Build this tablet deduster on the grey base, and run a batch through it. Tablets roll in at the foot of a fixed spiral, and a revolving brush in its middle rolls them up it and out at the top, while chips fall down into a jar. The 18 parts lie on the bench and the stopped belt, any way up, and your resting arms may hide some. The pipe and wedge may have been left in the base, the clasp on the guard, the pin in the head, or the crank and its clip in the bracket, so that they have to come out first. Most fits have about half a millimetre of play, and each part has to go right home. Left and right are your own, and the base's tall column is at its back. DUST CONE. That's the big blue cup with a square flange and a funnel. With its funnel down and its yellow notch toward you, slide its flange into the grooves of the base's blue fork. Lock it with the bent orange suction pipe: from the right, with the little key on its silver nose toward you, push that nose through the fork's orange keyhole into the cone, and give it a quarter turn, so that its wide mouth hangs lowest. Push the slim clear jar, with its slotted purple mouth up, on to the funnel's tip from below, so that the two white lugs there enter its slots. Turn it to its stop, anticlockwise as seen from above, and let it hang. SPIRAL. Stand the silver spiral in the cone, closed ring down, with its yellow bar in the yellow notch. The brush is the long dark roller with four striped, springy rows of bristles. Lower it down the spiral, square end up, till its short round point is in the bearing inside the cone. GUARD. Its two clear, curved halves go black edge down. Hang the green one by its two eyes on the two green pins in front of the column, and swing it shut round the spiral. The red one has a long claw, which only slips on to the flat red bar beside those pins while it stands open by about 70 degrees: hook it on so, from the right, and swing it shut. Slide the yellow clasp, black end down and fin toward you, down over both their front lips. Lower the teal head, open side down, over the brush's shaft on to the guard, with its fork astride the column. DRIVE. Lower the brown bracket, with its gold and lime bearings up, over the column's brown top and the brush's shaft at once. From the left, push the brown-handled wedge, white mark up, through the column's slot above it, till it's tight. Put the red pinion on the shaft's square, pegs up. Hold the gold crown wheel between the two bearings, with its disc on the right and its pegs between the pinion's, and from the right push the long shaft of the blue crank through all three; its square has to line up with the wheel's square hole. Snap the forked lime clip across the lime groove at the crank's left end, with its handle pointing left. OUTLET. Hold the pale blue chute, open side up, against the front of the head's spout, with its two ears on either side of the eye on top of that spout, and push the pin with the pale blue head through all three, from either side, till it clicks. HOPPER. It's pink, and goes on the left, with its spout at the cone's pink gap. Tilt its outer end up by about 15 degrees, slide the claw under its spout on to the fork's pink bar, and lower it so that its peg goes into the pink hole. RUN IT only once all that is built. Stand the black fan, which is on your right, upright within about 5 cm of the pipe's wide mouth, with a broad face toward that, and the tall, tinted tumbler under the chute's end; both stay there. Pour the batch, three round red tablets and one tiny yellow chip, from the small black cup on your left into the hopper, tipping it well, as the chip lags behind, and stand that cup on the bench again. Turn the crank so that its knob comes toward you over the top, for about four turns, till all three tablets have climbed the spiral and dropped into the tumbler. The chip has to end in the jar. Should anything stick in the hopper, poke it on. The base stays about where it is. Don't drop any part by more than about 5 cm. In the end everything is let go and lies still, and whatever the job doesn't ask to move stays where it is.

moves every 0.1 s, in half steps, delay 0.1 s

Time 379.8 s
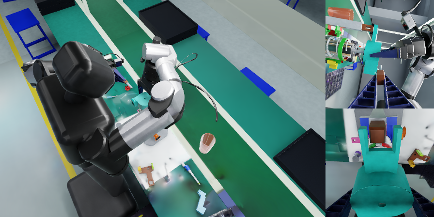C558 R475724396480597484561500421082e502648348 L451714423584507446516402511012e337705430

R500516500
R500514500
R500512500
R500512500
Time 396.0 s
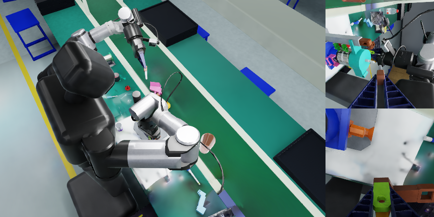C558 R483752361507600502581496442024e518663315 L477704434539541417518409463012e396688466

R491448531498468500490 Le495482505
R493436543502464498490
R491438541500466498490
R489440539500466500490
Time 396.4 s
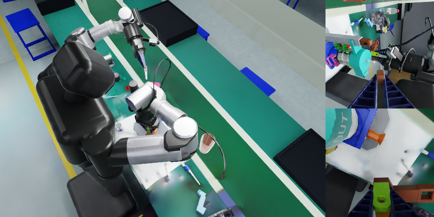C558 R480741367506600502593495464024e516658321 L477704434539541417518409463012e396687467

R488442538500464500490
R486442538500464500490e485462532
R484442535500464502490e483462533 Le495484505
R484444535498466502490 Le495482505
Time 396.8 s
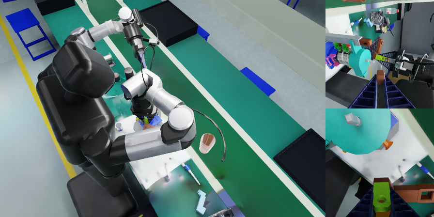C558 R477729374504600502599496491024e513651327 L477704434539540417517408464012e395686467

R482444535498466502490
R482444535500466502490
R484444533500466500490
R483444533500464502490e476464527
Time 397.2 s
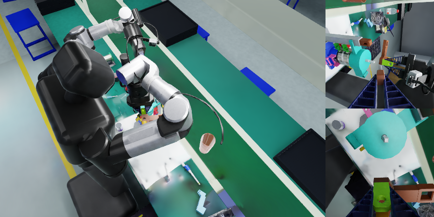C558 R473717381502600501598497520024e509645334 L477704434539541417518409463012e395685467

R482442535498464502490e474464527
R484442535498466500490
R481444533500466502490
R485458540500468502490 Le497486503
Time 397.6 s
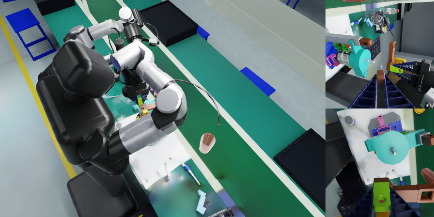C558 R470706388501600500589499545024e504641341 L477704434539540417517409464012e395684468

R490470547498470502490 Le497486503
R499502553500478502490
R507522553500488502490e481506531
R509530543498492502490e484508525
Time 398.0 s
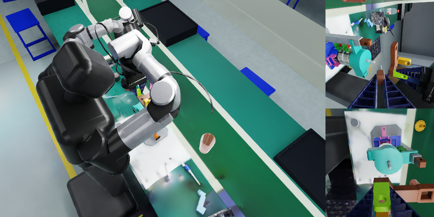C558 R470707397500600499582500557024e500641346 L477704435539541417518409463012e394683468

R506518528500494500490
R503522515
R502526509
R501526504
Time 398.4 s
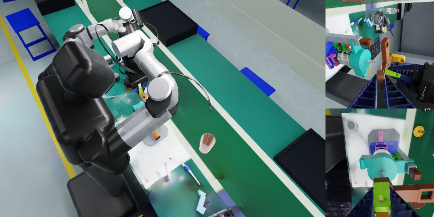C558 R471712402500600499581500559024e499643349 L477704434539541417518409463012e394683468

R499520504
R500516502
R500514502 Le498488502
R500512502 Le497486503
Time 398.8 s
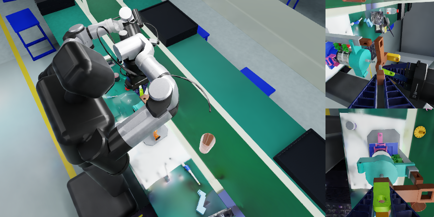C558 R471715402500600499580500559024e499645350 L477704434539540417517408464012e394682468

R500512502500498500490
R500512502
R500512502
R498506502
